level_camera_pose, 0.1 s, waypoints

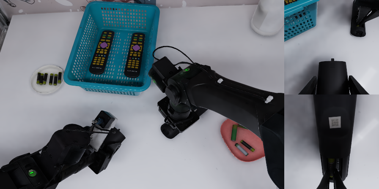R 72 690 278, -4 100 4, 60 6 -80, 5. L -111 648 209, 48 67 56, 76 0 -65, 50. Camera 724, -3 88 47, 100 3 0
R518672319496600504560506420005 L472662302548567556576500435050

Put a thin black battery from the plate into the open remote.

R518673320500600499560499420005 L472662302548567556576499435047
